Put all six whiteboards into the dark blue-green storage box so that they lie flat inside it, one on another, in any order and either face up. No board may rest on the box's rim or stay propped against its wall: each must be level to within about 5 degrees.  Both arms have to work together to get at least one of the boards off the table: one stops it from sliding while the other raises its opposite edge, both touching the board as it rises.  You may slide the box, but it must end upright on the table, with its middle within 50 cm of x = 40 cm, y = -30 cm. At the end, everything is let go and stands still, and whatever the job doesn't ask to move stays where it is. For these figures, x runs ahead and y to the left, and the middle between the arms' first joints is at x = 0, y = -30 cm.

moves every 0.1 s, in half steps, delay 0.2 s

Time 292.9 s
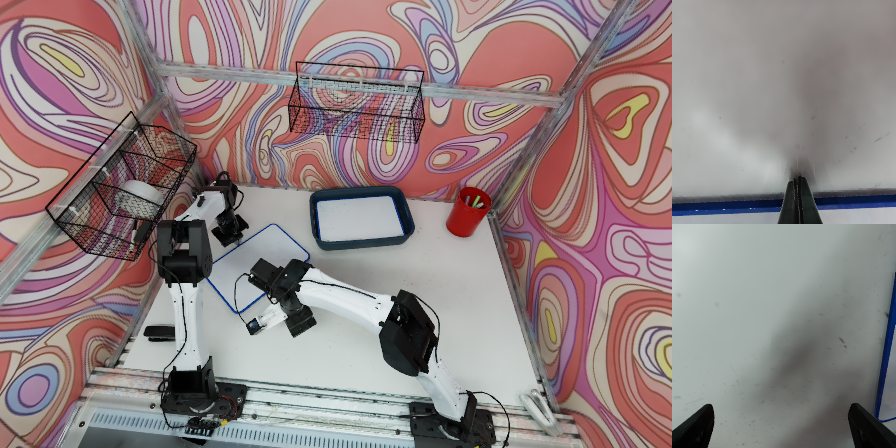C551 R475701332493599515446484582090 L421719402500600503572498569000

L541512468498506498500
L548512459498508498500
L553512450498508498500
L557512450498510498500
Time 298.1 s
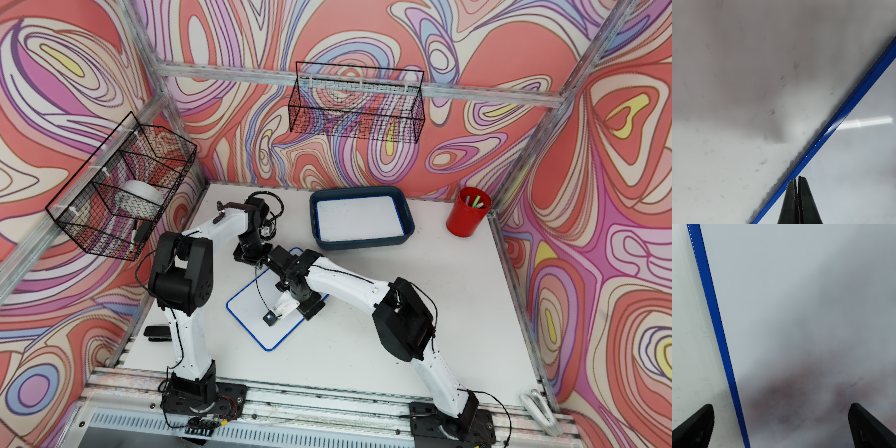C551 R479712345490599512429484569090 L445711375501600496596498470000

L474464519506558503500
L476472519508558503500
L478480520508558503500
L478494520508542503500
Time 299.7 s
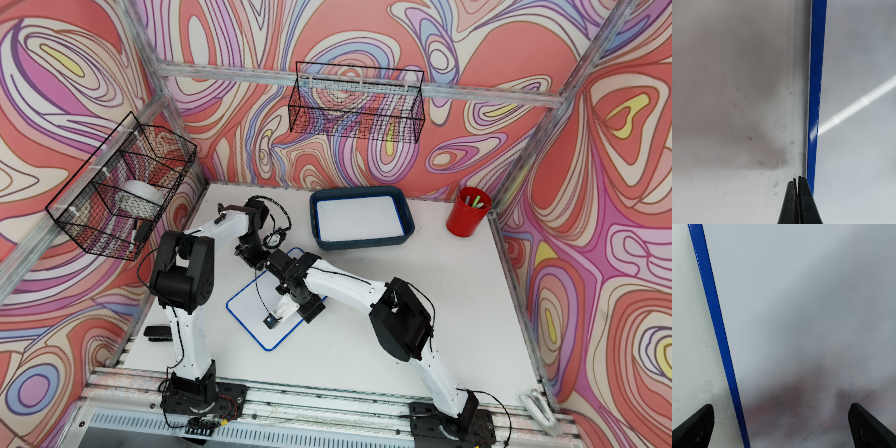C551 R478714344490599512429485568090 L445715376501600498572498431000

L481500512
L487496509
L495494509
L499494508
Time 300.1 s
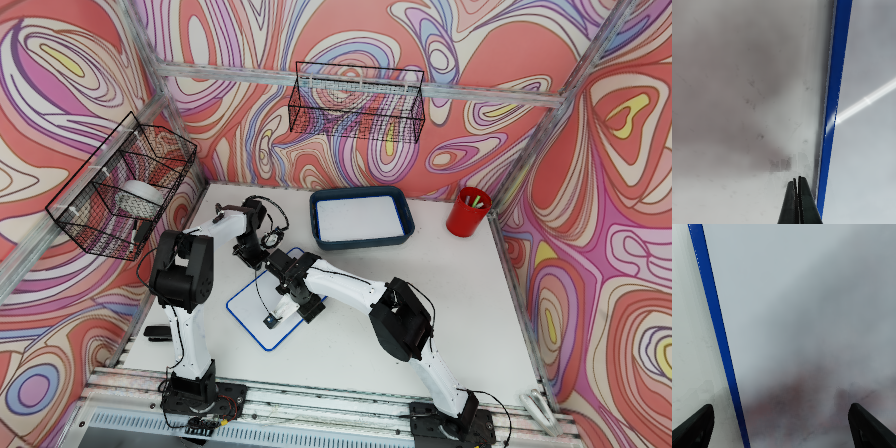C551 R478714344490599512429485568090 L442716377500600498573499431000

L501494508
L503496506
hold
hold
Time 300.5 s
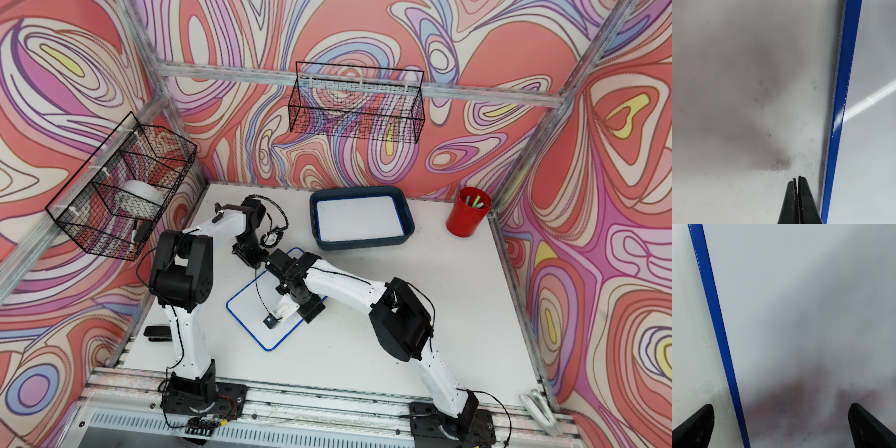C551 R478714344490599512429485568090 L442715378499600499572500431000

hold
R506504495 L502504500
R509512491 L502510500
R507514493 L500516500
R496504502503500506500 L500520500
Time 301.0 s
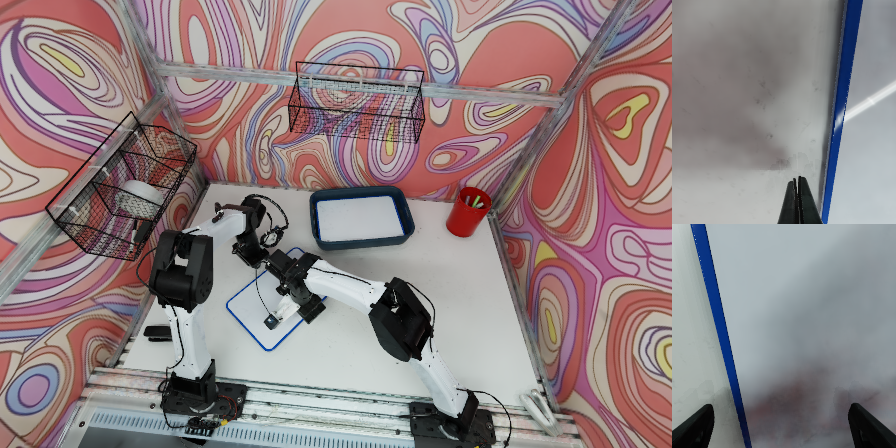C551 R480716343492599510428487569090 L442716378499600499572500431000

R489496509505500510500 L500522498
R489502509505500508500 L499524494
R489506509505500508500 L499522490
R489512509505500506500 L499522486
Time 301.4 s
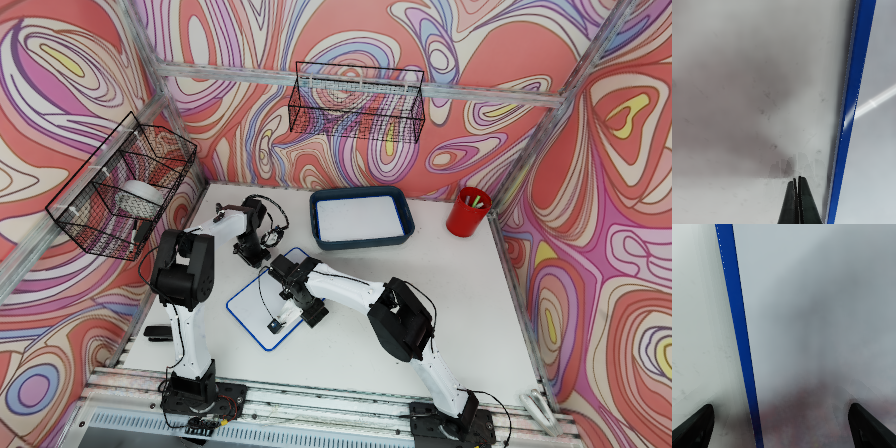C551 R481718342492599510428488569090 L442717379499600501572501431000

R489516509505500506500 L499520486
R489518509503500506500 L499518486
R485518510503498506500 L502514482
R481518512503496506500 L508510477
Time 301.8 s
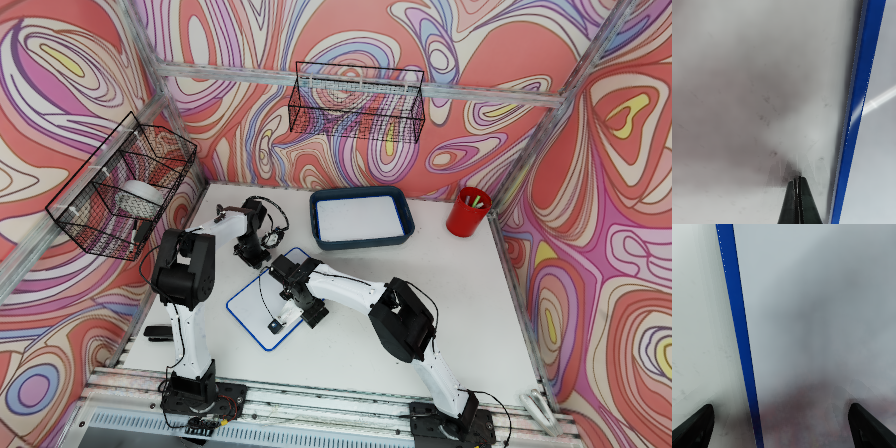C551 R481718342492599510428487569090 L442718379499600501572501431000

R481518512502496504500 L517508470
R481518512502496504500 L525506465
R481518512503498506500 L532504459
R483518512503498506500 L539504452
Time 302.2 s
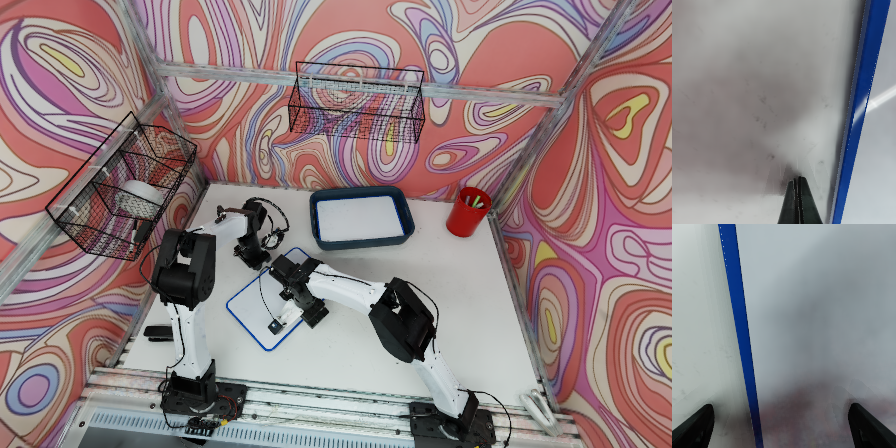C551 R481718342492599510428487568090 L442719379498600501572502431000

R483518512 L534504456
R483518512 L530504457494498497500
R483518512 L526504457494498497500
R483516512 L530506455493498495500
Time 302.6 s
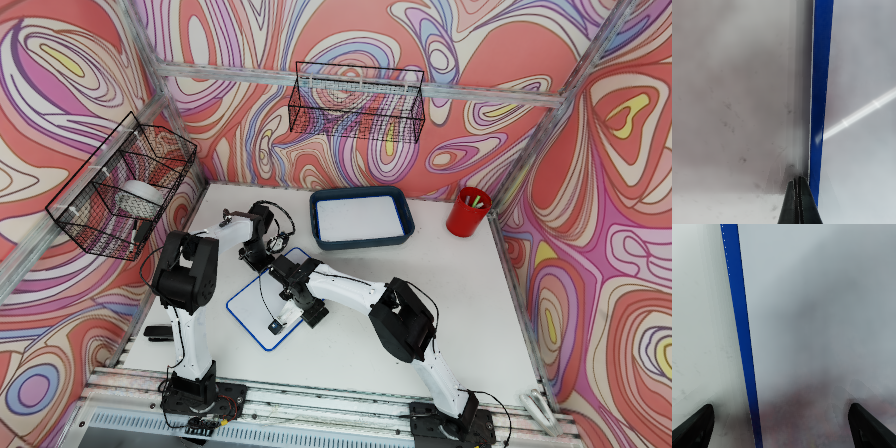C551 R481718342491599510427487567090 L446719376497600502572504430000

R485516512 L526504457493498495500
R483514514505500506500 L522506460491498495500
R484510516507500505500 L518506462491498495500
R483512514505500506500 L518506464491498495500
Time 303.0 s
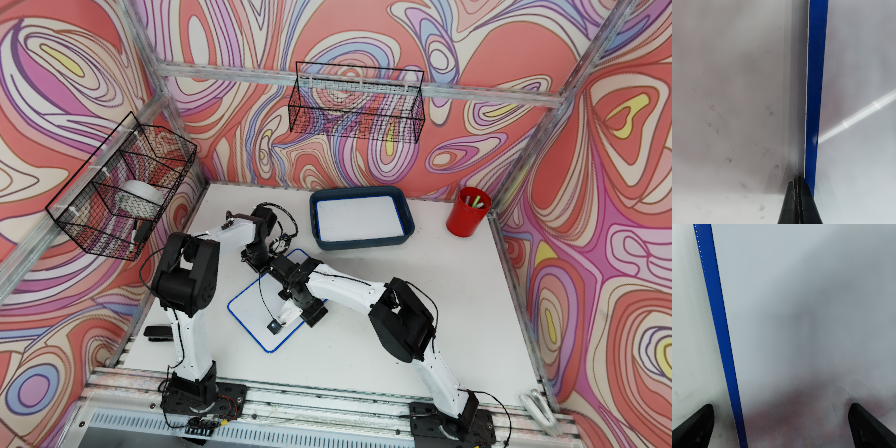C551 R480718342490599511427485567090 L447719375497600503572505431000

R484508516507502507500 L518506462491500495500
R482506518507502507500 L518506462491500495500
R486508516507502505500 L518506462491500495500
R489508511504502504500 L516506464489500495500
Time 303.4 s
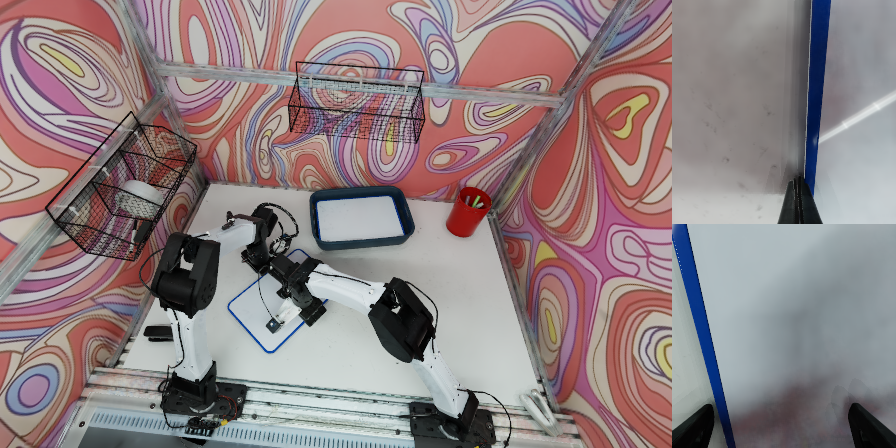C551 R478717344488598512427483566090 L448719375496600504572505431000

R493510511 L516506464489500493500
R493510511 L516506464487500493500
R493510511 L515506466487502495500
R493510511 L514506464485502495500
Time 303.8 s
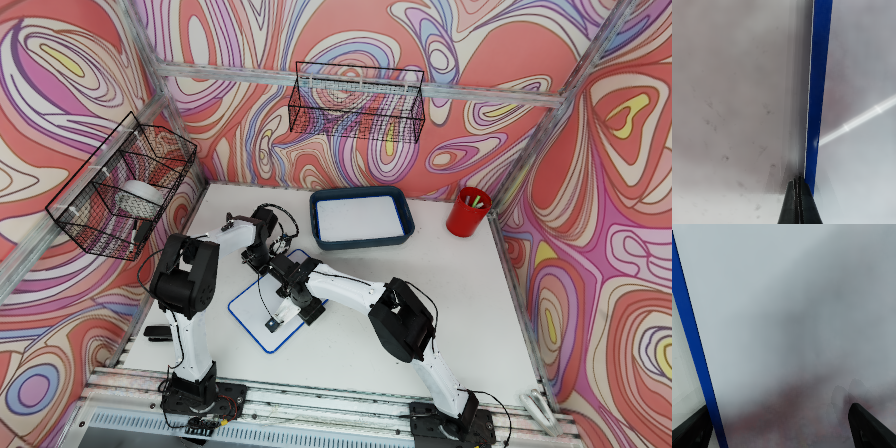C551 R478717344487598513427481566090 L448719374496600506573507432000

R493510511 L517506466485502495500
R493510511 L516506464485502495500
R493510511 L515506466485502495500
R493510509 L515506466485502493500
R493510511 L515506466485502493500
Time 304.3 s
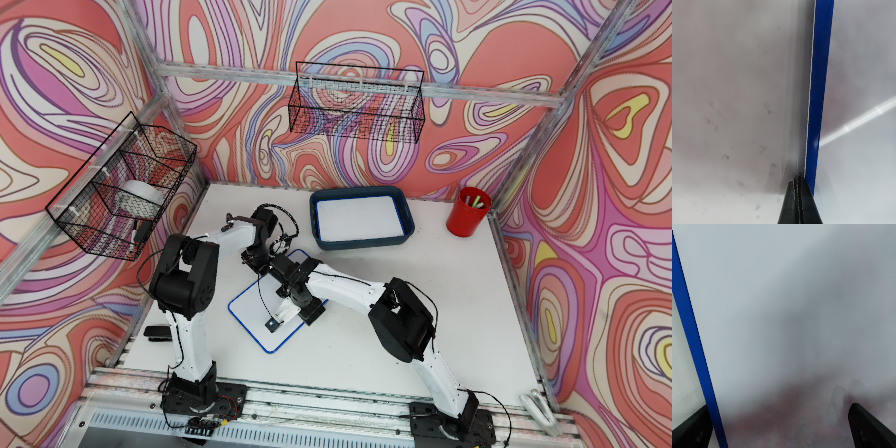C551 R478717344487598513427481566090 L448719375496600506573507432000

R493510511 L515506466485502493500
R493510511 L515506466485502493500
R493510511 L515506466485502493500
R478502522511502511500 L519506472485502493500
R463496534518502518500 L522504480485502493500
R461492534523502524500 L522504480485502493500
R461486534527502529500 L524504477485502493500
R463480534532502533500 L524504477487504493500
R463476532532502533500 L524506477487504493500
R465470532532502535500 L524506477487504493500
R465464532534502535500 L524508477487504493500
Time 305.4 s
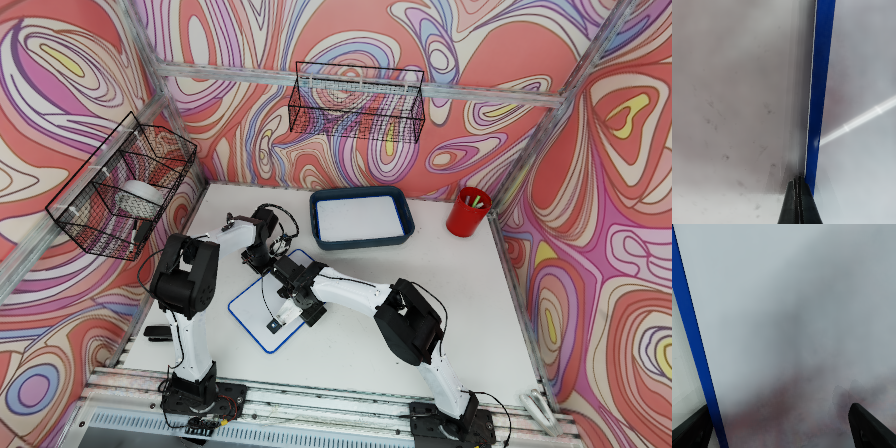C551 R478716344481597518429474565090 L448719374496600506574507433000

R467456530534502535500 L524510477487504493500
R471450527534502535500 L524512477487504493500
R473440527534502537500 L524514477487502493500
R473432527534502537500 L524516477487502493500
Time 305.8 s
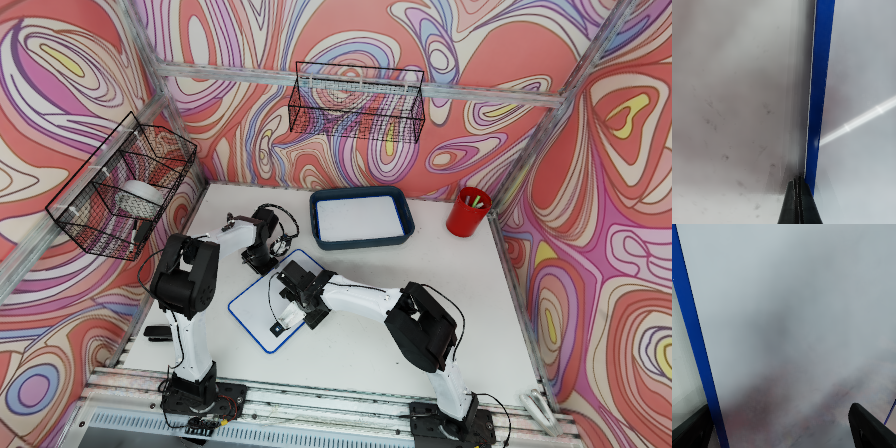C551 R478715343471592527432461562090 L448719374495600506573507432000

R474424525534504537500 L522516480487502493500
R476414523534504537500 L522518480487504491500
R476404523536504539500 L522518480487504491500
R476392523536502539500 L520520480487504491500
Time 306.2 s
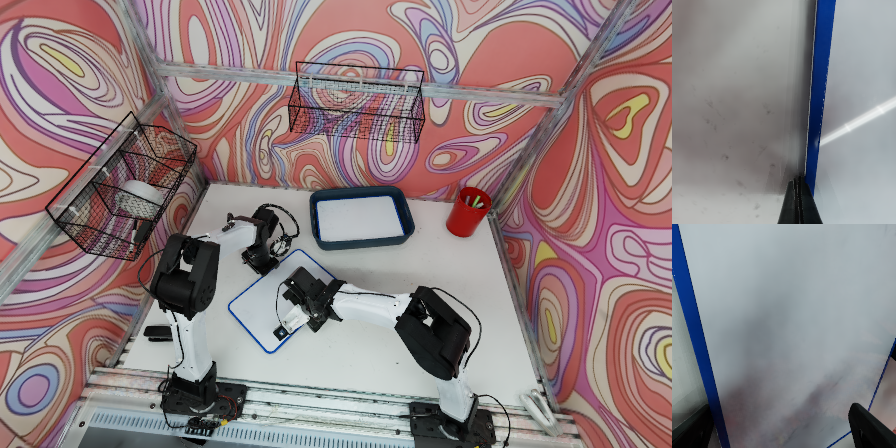C551 R479713343463586534436450558090 L448719374495600506574507433000

R478386522536502539495 L518520482487504491500
R480378522536504541495 L516520484487504493500
R482376520536504539493 L513520487487502493500
R484378518534504537500 L513520487487502493500
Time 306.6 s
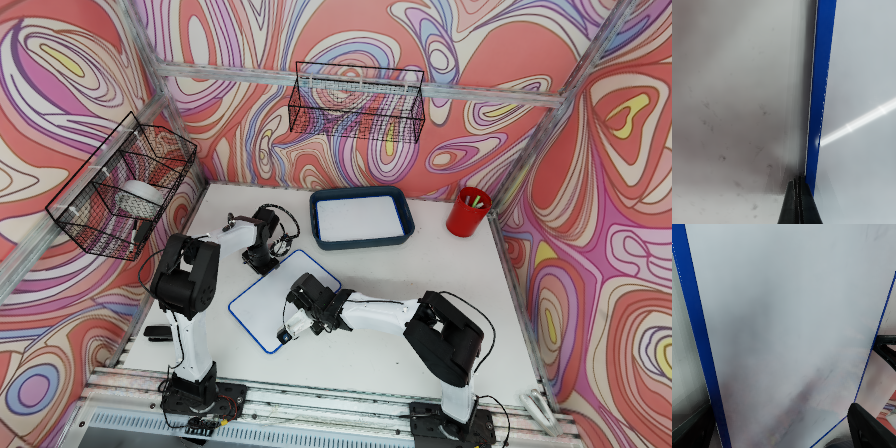C551 R480712342457581539439442554087 L448719374496600505573507432000

R476374525532504535489 L511520489487502493500
R469368531530504535491 L509522489487502493500
R460366540528504533485 L507522491487502493500
R458368542528504533489 L509522491487502493500
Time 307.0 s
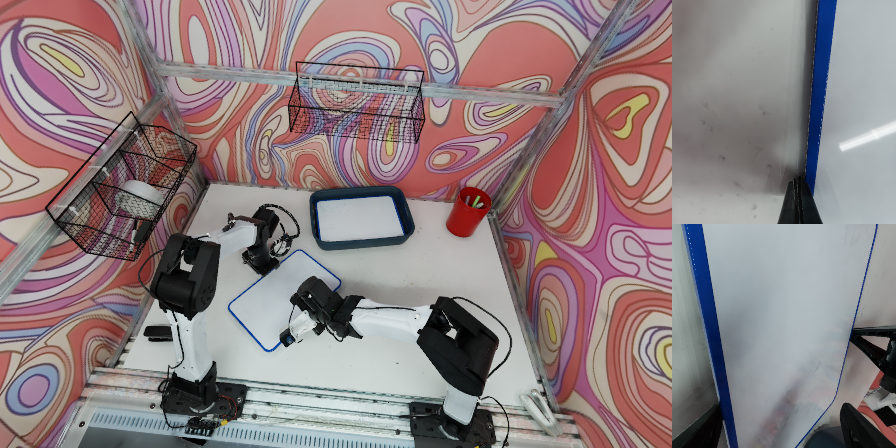C551 R481708341452576543443435550077 L448719374496600505573507432000

R456368543530504533494 L509522491487502493500
R454364545530504535500 L509522491489504493500
R454364545530504535500 L509522491489504493500
R454364545530504537500 L509522491489502493500
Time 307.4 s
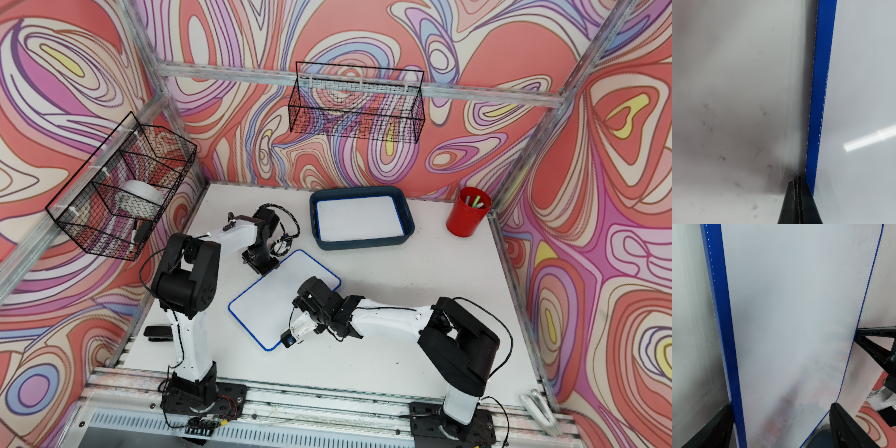C551 R481708340453577543442437551065 L448719374495600505573506432000

R454366545530504537500 L509522491489502493500
R449364549530504537500 L507522491489502493500
R452374545528504533500 L507522491489502493500
R467408534518504522489 L505522491489502493500
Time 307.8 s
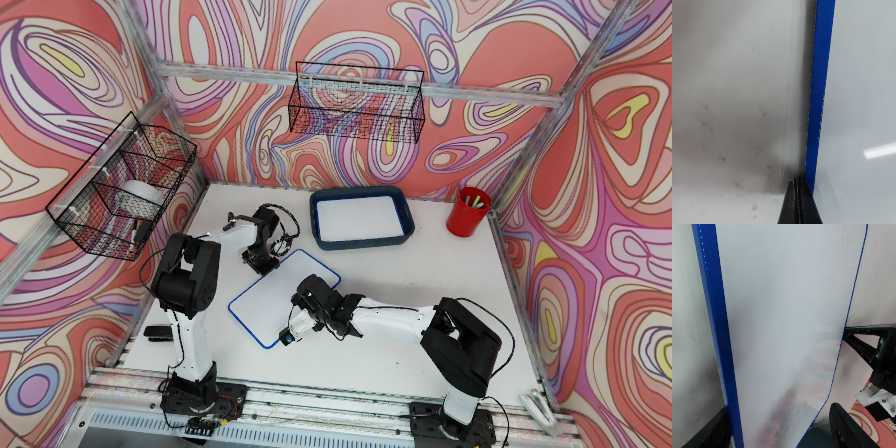C551 R479703342450573546444432548065 L448719374496600504573506432000

R492464517505504506489 L505522493489502495500
R507502507495502494494 L503522494491502495500
R512520503493502491488 L501522494492502497500
R512532499491502487488 L500522496494502497500
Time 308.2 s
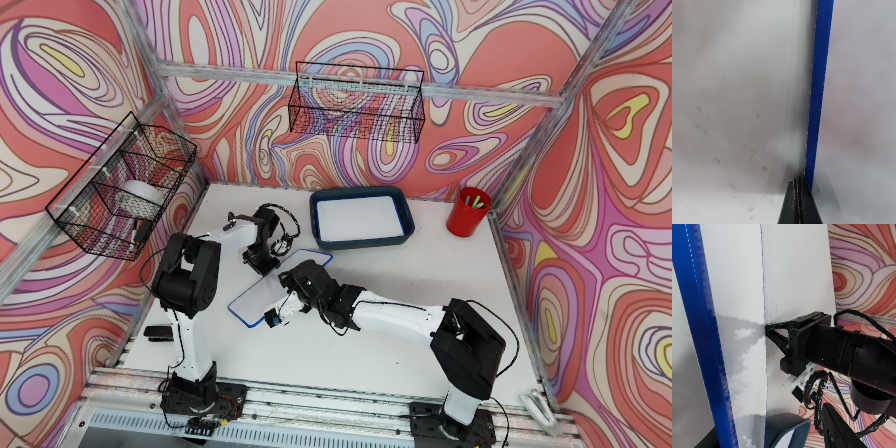C551 R470686349439557555458418538054 L449719374497600503573504432000

R519548494490502485477 L500520496494502497500
R523556490488502485483 L500520496494502497500
R525558489488502485491 L500520496494502497500
R525558489488502485500 L498520496494502499500
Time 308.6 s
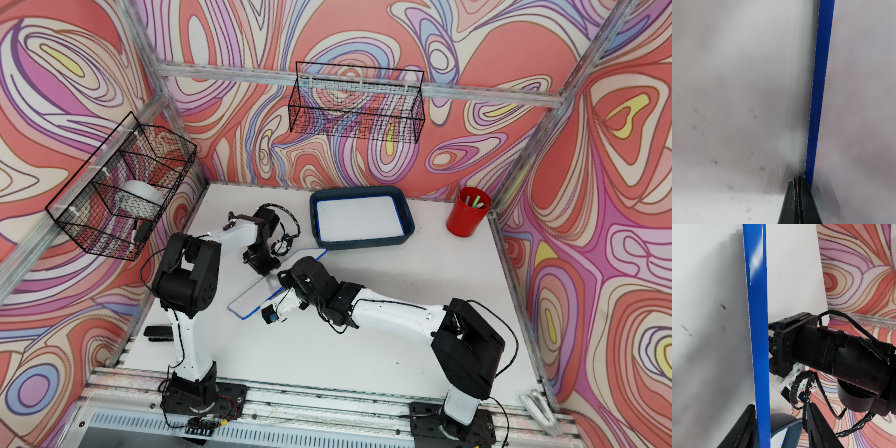C551 R469683350438555555459417537031 L449719374498600503573503432000

R525558489488502485500 L498520496494502499500
R525558489488502483500 L498520496494500499500
R527560489488502483500 L498520496494500499500
R525556489488502485500 L498520496494500499500
R521548490491502487500 L498520496494502499500
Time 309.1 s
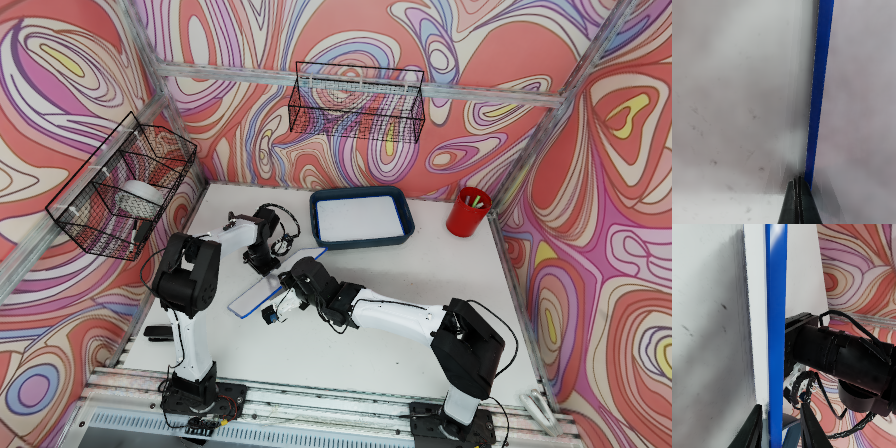C551 R469684350438556555459417537026 L450719374498600503573503432000

R516530494493502491500 L498520496494502499500
R508510499 L498520496494500499500
R502498502 L498520496494500499500
R500494504 L498520496494502499500
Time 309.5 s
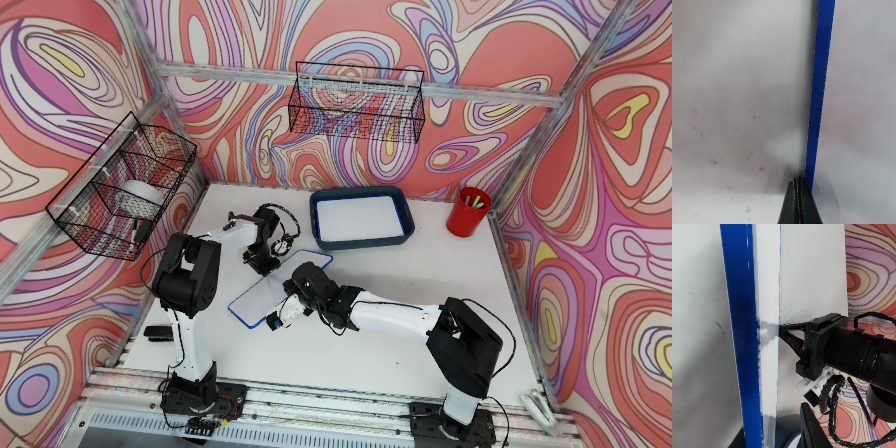C551 R472691348442562552453422541026 L450719374498600503573503432000

R498492504 L498520496494502499500
R498492502 L498520496494500499500
R498492502 L498520496494500499500
R498492502 L498520496494500499500
R498492500 L498520496494500499500
R498492500 L498520496494502499500
R498494502 L498520496494502499500
R498494500 L498520496494500499500
R502500498502500502482 L498518496494500499500
R505508493502500502482 L498516496494500499500
R505506493502500502482 L492514501494502499500
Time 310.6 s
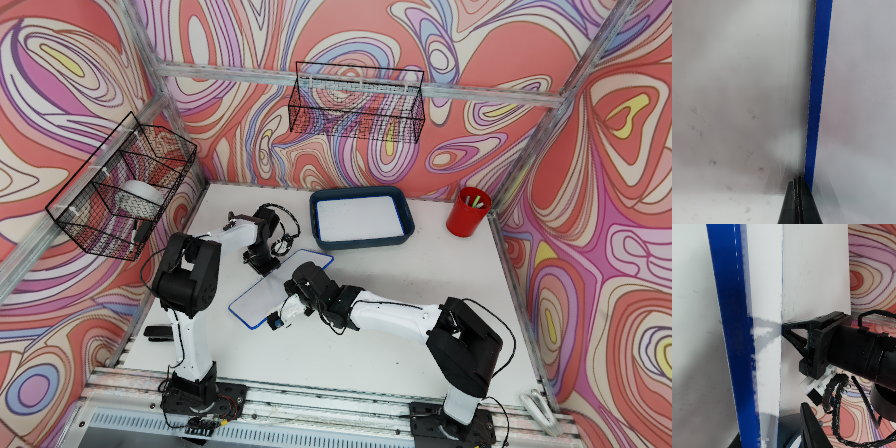C551 R472691348442563552453422542018 L450719374498600503573503432000

R505504493500500502492 L488510505494502499500
R502482496506498503495 L477502514494500499500
R504468496509498505495 L466496526
R507442493515498513495 L456480537
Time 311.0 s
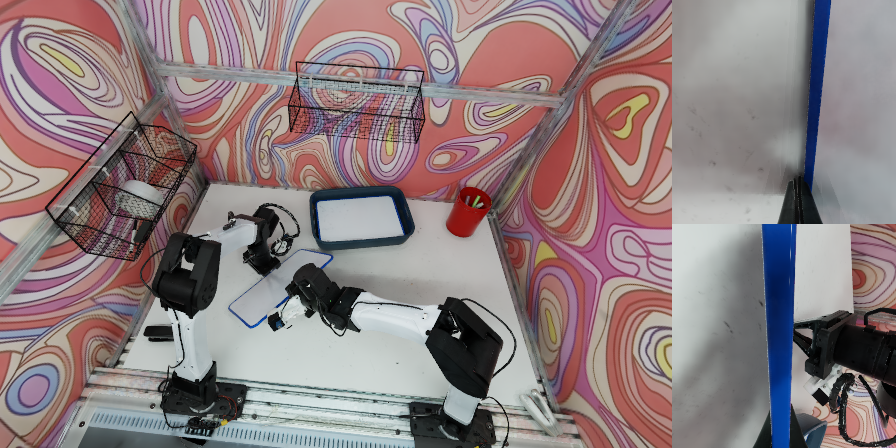C551 R473693348443563552454422543005 L450719374499600501573502431000

R509414489520498518495 L445464548
R514382501524508520495 L437444553507494507500
R512352515528518519495 L438428559511488509500
R528362533526524517495 L431426551513486509500
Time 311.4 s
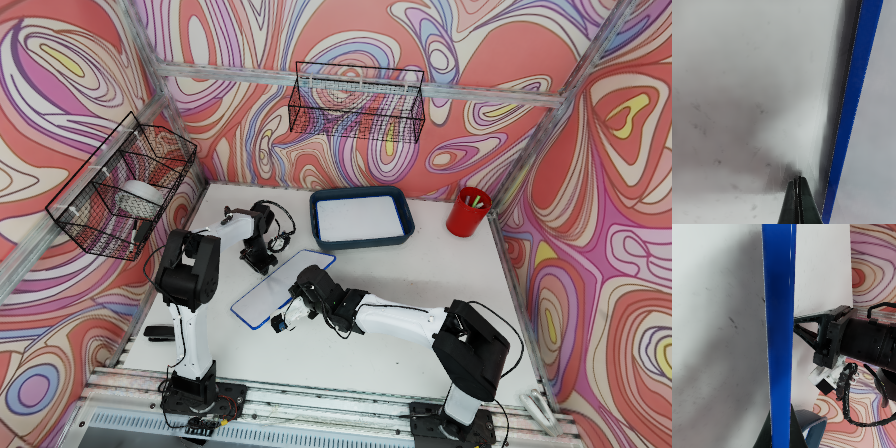C551 R475690346442562554455421543005 L447718374502600494573494432000

R543380548522524516495 L422428544511484509500
R554400553520524514495 L411432535511484509500
R544426540515518511495 L427444534511488511500
R547436543515518509495 L429452529513490511500
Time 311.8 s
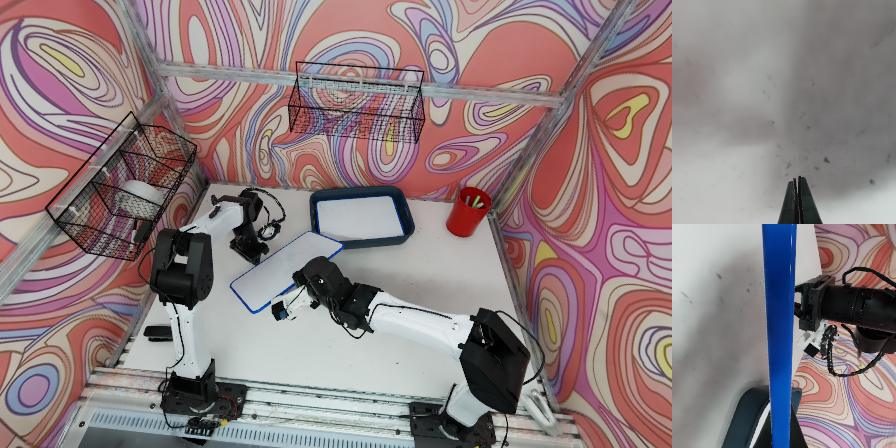C551 R479676351445553564464415539005 L441710378503600493578493437000

R551440545515518511495 L426454526515490511500
R560438554517518512495 L414454525517488510500
R551442543517516512495 L421454530519490510500
R551448543519514512495 L441456532521494512500
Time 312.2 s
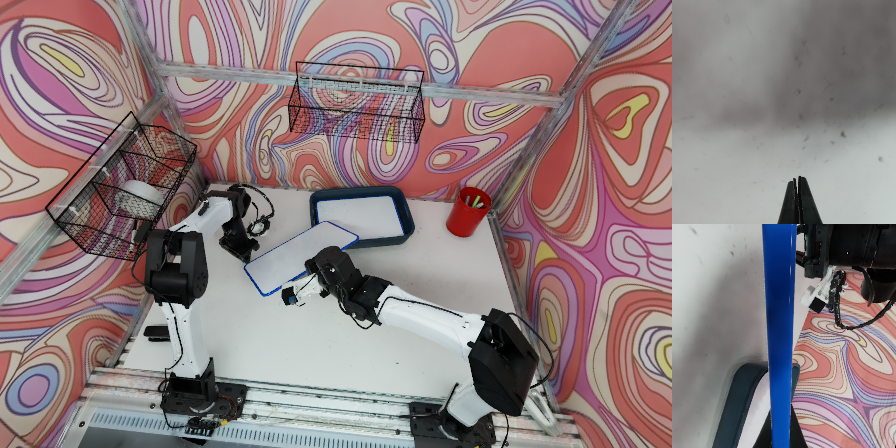C551 R487673358451551571468414540005 L434707378504599490581491443000

R549454543521514510495 L461456532521500512500
R558456552521516512495 L467456534523500512500
R544452542521512512495 L467456534523500512500
R545452546523512512495 L467456535523502512500
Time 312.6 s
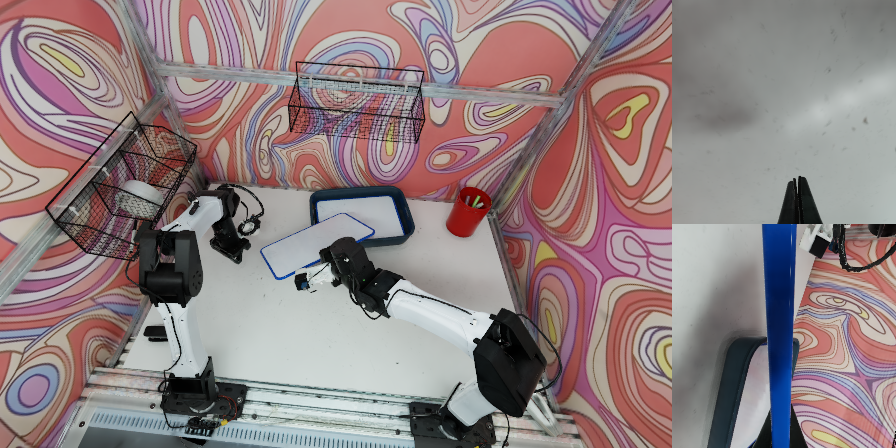C551 R498672367459549577474413541005 L429707377504599489584490446000

R545452548525512511495 L471462533521502512500
R554454555525516511495 L475476529515500511500
R541456544523512512495 L480492518509498507500
R539460546523512510495 L487502509
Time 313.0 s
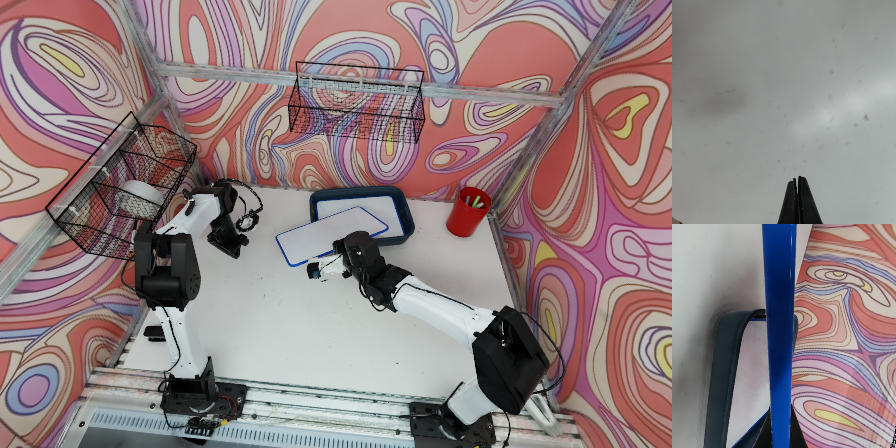C551 R506672373464546582478411540005 L427702380502600497583497445000

R539468550523512510495 L494504503
R550478561523516508495 L500504500
R539484550519512506495 L502504500
R535490549519512504495 L504504500
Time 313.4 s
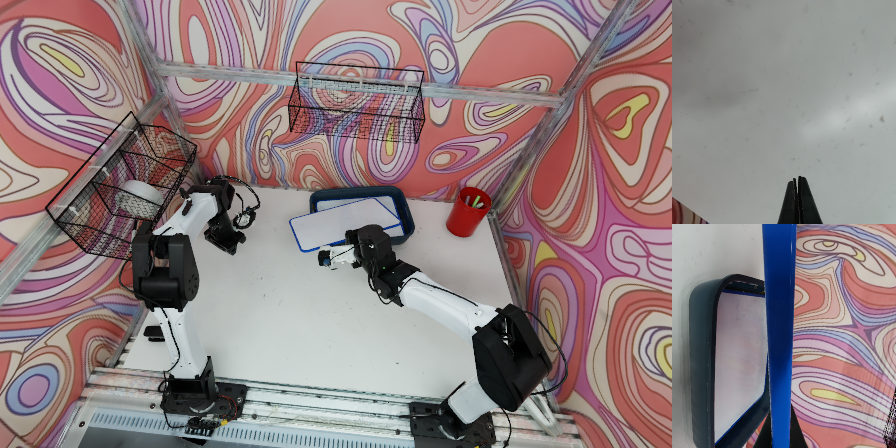C551 R514670381470540587485408537005 L425701382499600500584501445000

R529486545519510506495 L504504498
R529482547521512506495 L502504500
R529482545521512506495 L502504498
R520476536519510504495 L504504498
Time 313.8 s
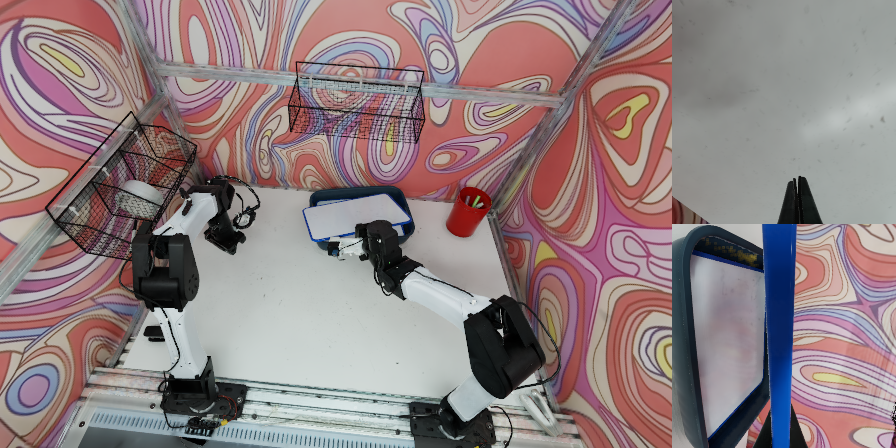C551 R522673388477537590489407535005 L425701382499600500584501445000

R511472531521508506495 L504504498
R507470529521508506495 L502504498
R505468532521510506495 L502504498
R507468529521510506495 L502504500
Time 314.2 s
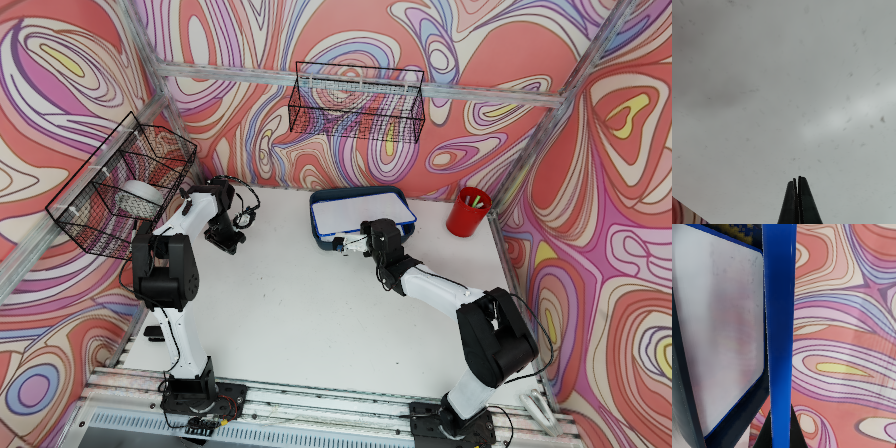C551 R526675393482535592491406534005 L425701382499600500584501445000

R507464529521510506495 L502504498
R505458530521510508495 L502504498
R505456532521512508495 L502504498
R503452528521510508495 L502504498
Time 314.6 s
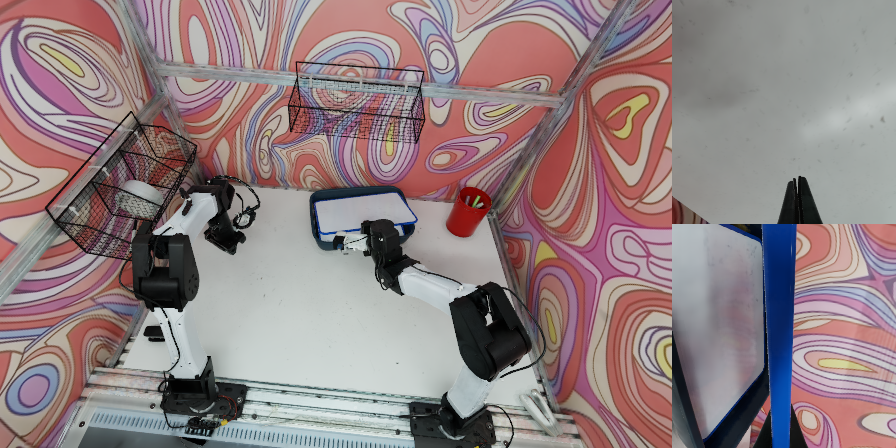C551 R528678395486534593492406533005 L425701382499600500584501445000

R500450524521508508495 L502504498
R500450518519504508495
R498450516519504508495
R498452516517502508495
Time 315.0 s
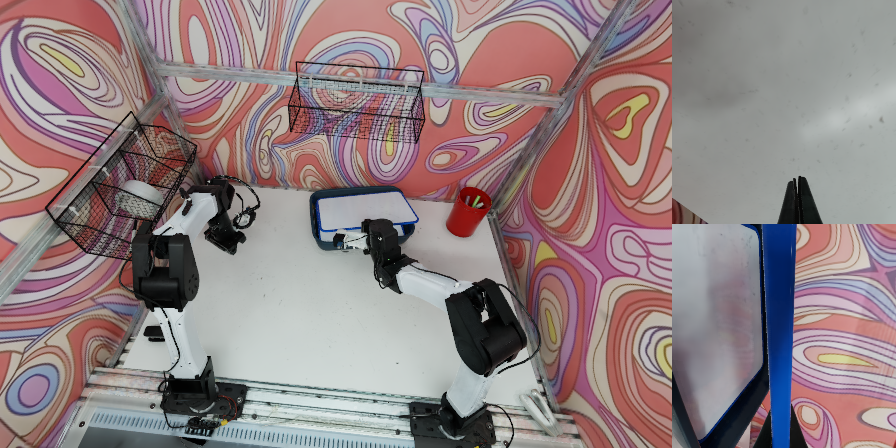C551 R528678397488533594493406532005 L425701382499600500584501445000

R495454515517502508495
R495458513515502507495
R497470508513502505495
R498484504506502503495
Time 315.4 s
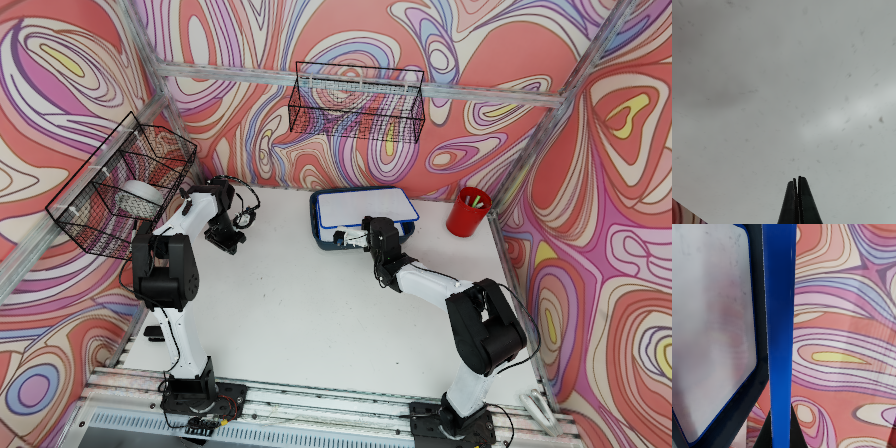C551 R528675398489529595494404529005 L425701382499600500584501445000

R498496500
R498504498
R498506498
R498504498
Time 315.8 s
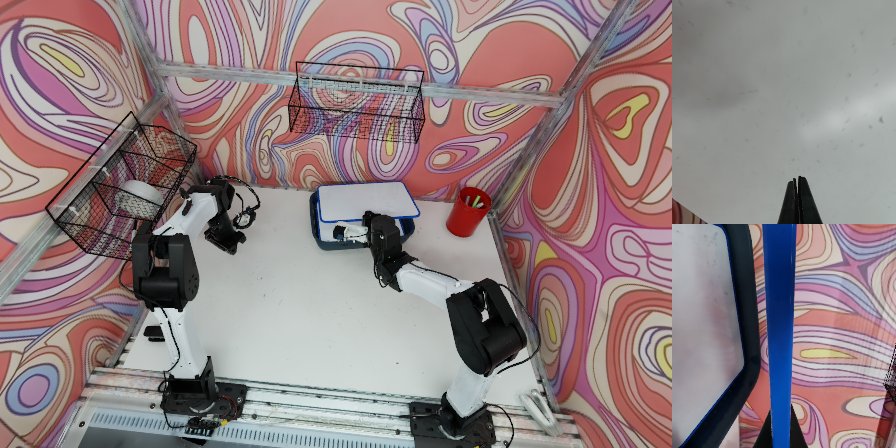C551 R528671399489524596497403524005 L425701381499600500584500445000

R498504498
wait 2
R501518512502496500495 L500500502500500500540
R502532524506494501495 L500500502500500500540
R497558532504494502495 L500498502500500500540
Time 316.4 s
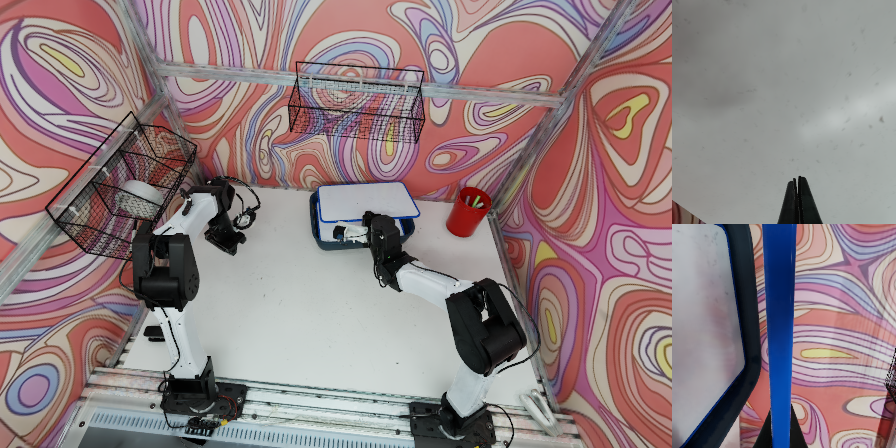C551 R528672399489524596497403524005 L425701381499600499584500445007

R497574534500494500495 L500498502500500500540
R494554525 L500496502500500500540
R492548523502494500495 L500496502500500500524
R493542527504494502495 L500496502500500500508
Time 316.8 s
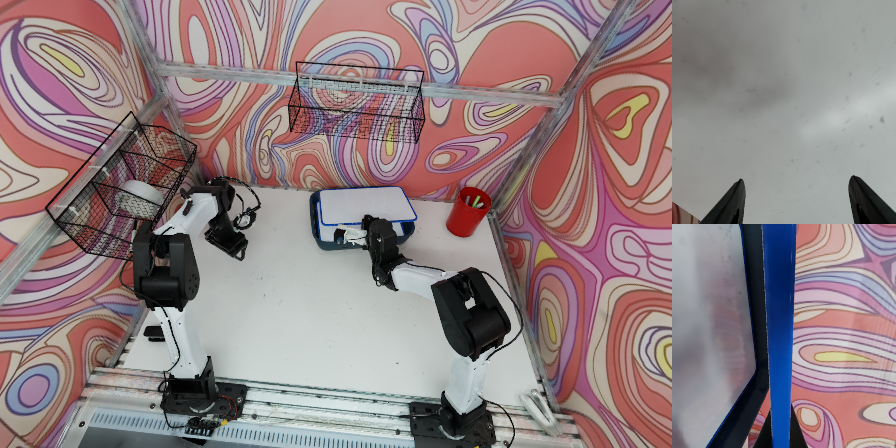C551 R529683404490526596497403526005 L425702381499600499584500445074

R492528525506496503495 L500496502
R496528517504496502495 L500494502
R497524508 L500494502
R497518508504496502495 L500496502
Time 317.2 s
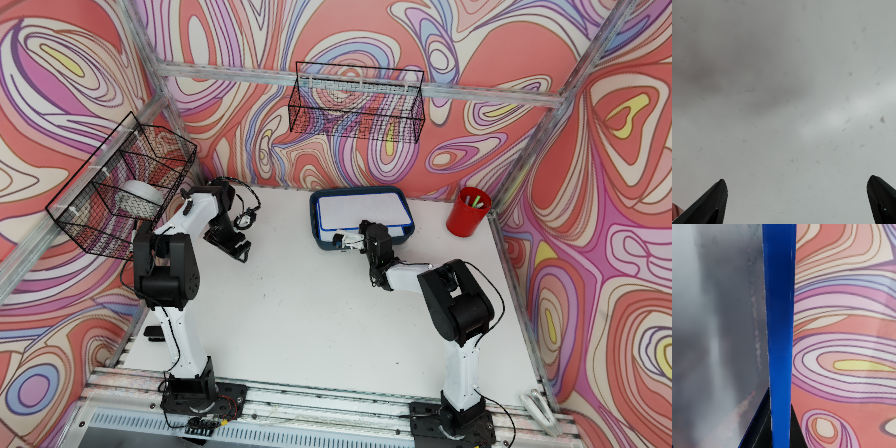C551 R528692407489527596496404527005 L425702381499600498584500445090

R497522508
R498512504494496501514
R500498502486496499513
R500492498472496499525
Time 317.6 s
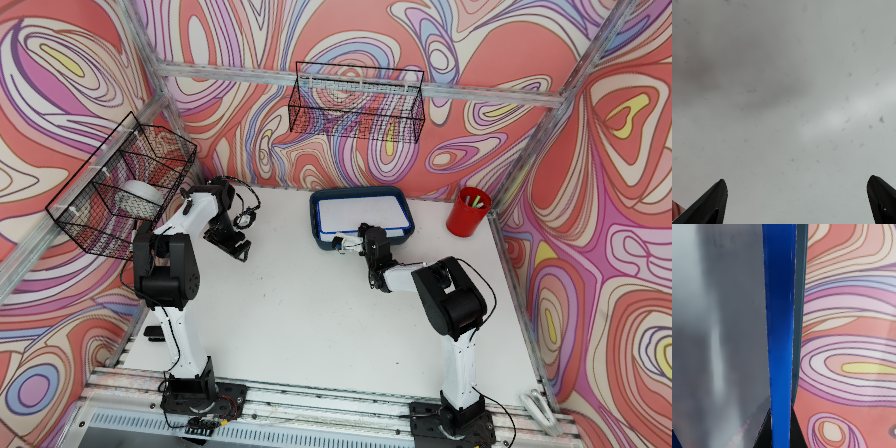C551 R528697408489528595496404527007 L425702381499600499584500445090

R503504488455496495514
R507510473443496494518
R510516461437496492510
R511522451433496493512
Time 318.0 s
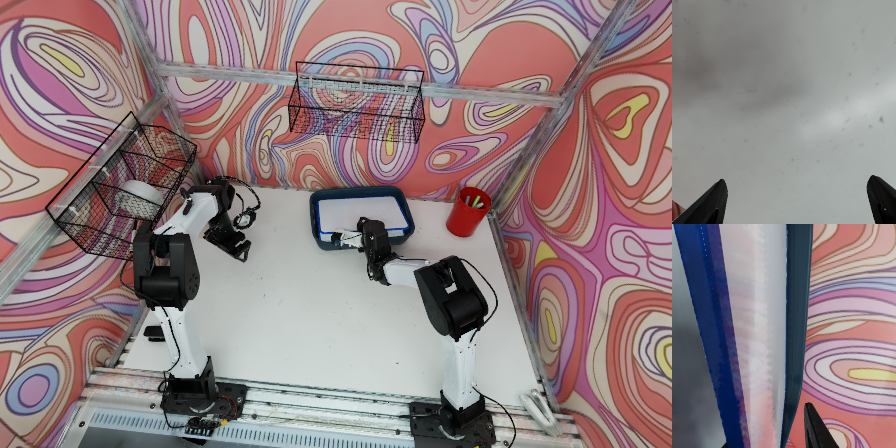C551 R527695410489535593496406535033 L425702381499600499584500445090

R512526442431496491507
R515520434431496491508
R517508430433496491500
R518490424437496490505
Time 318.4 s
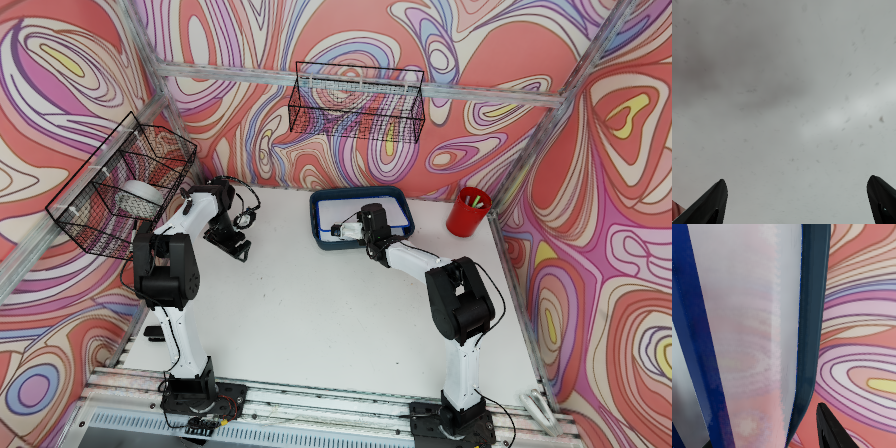C551 R527692410489555583495416554048 L425702381499600499584500445090

R520476420441496492500
R529472413451498493511
R541472407459498494509
R560484399467498493514
